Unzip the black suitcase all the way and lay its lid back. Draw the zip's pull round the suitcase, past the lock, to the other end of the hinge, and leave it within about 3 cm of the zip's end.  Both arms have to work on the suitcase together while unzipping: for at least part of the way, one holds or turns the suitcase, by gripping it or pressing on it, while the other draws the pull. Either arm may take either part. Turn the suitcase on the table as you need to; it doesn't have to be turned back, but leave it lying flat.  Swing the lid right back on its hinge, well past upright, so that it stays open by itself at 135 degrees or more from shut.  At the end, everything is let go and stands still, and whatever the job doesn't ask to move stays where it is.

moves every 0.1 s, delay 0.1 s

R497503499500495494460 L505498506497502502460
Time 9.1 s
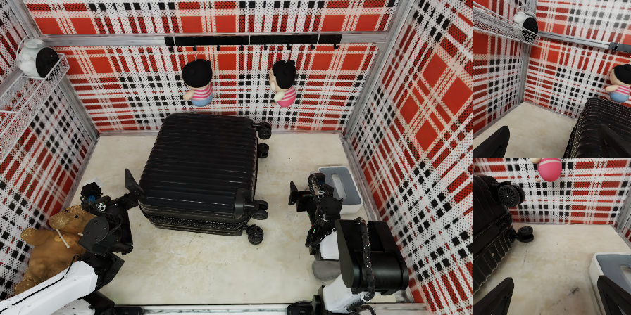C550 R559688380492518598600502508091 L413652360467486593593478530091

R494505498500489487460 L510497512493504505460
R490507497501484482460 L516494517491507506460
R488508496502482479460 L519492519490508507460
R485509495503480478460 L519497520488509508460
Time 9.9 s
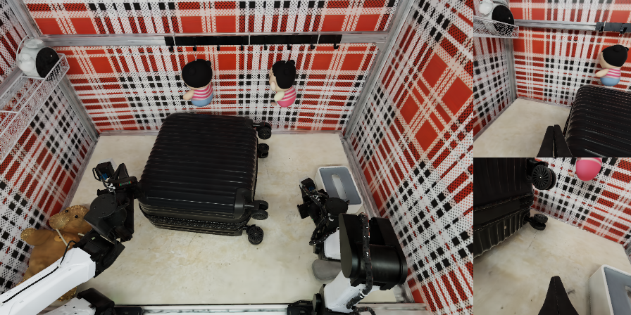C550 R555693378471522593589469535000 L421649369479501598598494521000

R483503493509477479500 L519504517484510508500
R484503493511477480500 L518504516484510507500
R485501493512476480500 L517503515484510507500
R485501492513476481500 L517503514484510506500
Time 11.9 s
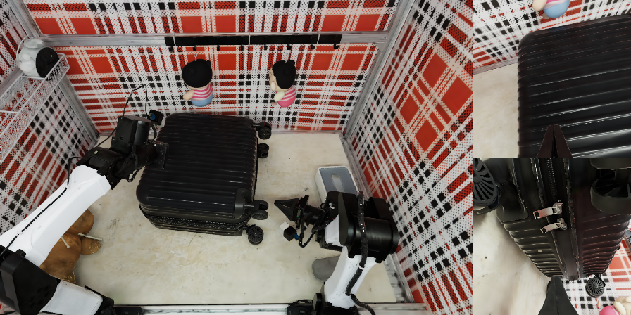C550 R530696364410511543497402519000 L445654385514569571596507473000

R479499490509486499500 L508515497485506500500
R483500492506489500500 L505512497488505500500
R485498494505490500500 L504509498491504500500
R487498495504491500500 L504507499492503500500
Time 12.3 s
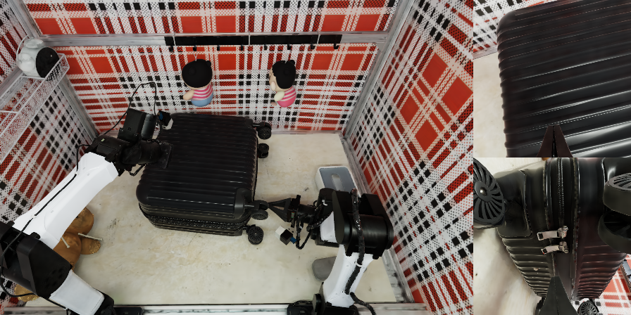C550 R525696362406509534494401509000 L447659384517578560595504468000

R487498495503492500500 L504506500493503500500
R487499495502492500500 L504506501493503499500
R487499495501492500500 L503506501494503499500
R491500496500494500500 L502504501495502499500
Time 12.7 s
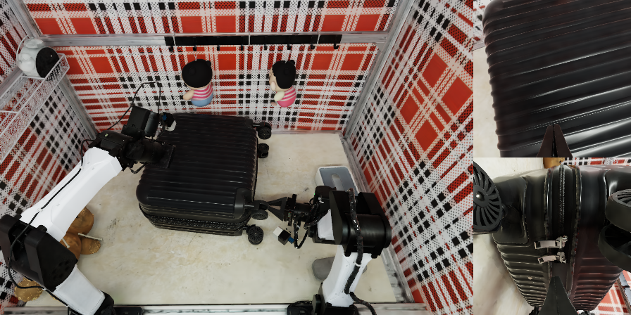C550 R521695361405509529492400503000 L449661384519582554594501465000

R494500496499495501500 L501501502
R496500495498496501500 L500499502
R496500496498497501500 L500498502
R497500496498497501500 L500498503
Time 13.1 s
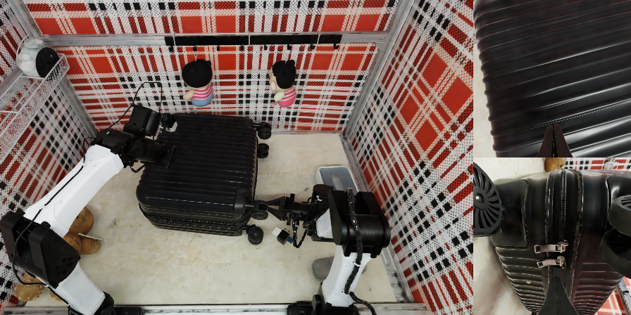C550 R521695361404509527491400503000 L449662383520583552594500465000

R497499497498497501500 L500498503
R497499497499497501500 L500498503
R498499498
R499499498
